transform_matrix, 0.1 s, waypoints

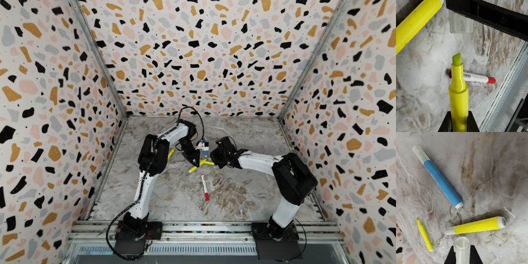R 354 -39 72, 47 40 -79, -61 -49 -62, 14. L 304 48 78, -48 -41 -77, -59 -50 64, 14. Camera -133 53 875, 64 -1 -77, 0 -100 1
right matrix: 0.634 -0.612 0.473 0.354 -0.773 -0.492 0.400 -0.039 -0.012 -0.619 -0.785 0.072; gripper: 0.014
left matrix: 0.648 -0.589 -0.483 0.304 -0.762 -0.499 -0.413 0.048 0.003 0.636 -0.772 0.078; gripper: 0.014

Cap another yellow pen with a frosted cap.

right matrix: 0.634 -0.594 0.494 0.358 -0.773 -0.482 0.412 -0.036 -0.007 -0.644 -0.765 0.078; gripper: 0.000
left matrix: 0.646 -0.585 -0.490 0.302 -0.763 -0.499 -0.410 0.048 -0.004 0.639 -0.769 0.078; gripper: 0.000
